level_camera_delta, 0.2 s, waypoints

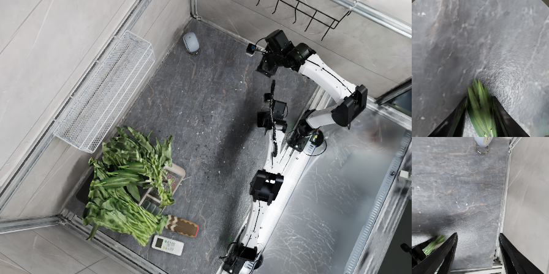R 233 1102 564, -34 88 34, 38 -20 90, 70. L 275 1298 385, -3 91 42, 100 0 8, 42. Camera 1312, 0 98 22, 100 0 0

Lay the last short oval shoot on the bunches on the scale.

R500500500500500500500 L499502498499500500507
